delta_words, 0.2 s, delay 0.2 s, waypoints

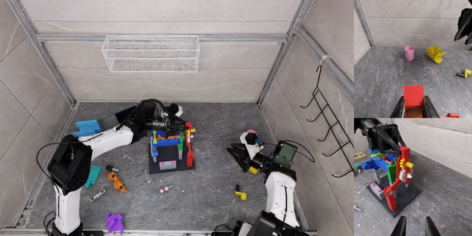R 214 656 401, -72 24 66, 68 1 74, 24. L 34 655 510, 97 24 11, 11 1 -99, 22. Camera 873, 0 76 65, 100 0 0

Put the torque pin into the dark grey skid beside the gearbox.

R left 15 down 16 near 27 tipnear 1 ccw 2 tipright 8 open 16 L right 0 tipaway 0 close 22
